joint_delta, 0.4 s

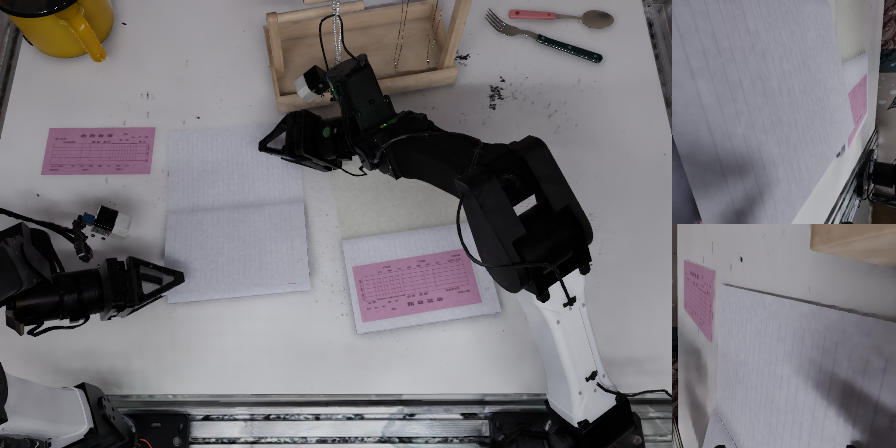R joints 33 137 92 1 -40 46, 426 94 33, 12 84 -53, 14 -54 -83, 49. L joints 26 92 32 -46 62 28, 208 238 51, 25 -85 -47, -1 -48 87, 50. Camera -4 -1 852, 35 1 -94, 0 -100 -1

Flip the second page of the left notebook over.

R501508485472520500501 L483460554442508449501
